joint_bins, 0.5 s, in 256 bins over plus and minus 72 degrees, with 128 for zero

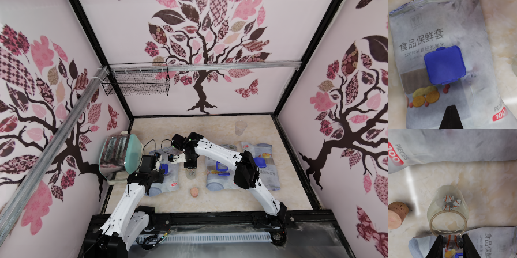R joints 57 135 131 -81 0 -30, 260 98 120, 5 7 -100, 100 -5 5, 23. L joints -8 52 31 -40 0 0, 222 272 102, 49 -7 -87, -15 -99 0, 0. Camera -139 61 914, 64 1 -77, -2 -100 -3

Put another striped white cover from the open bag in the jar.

128 128 125 130 128 128 98 128 128 128 128 128 128 0
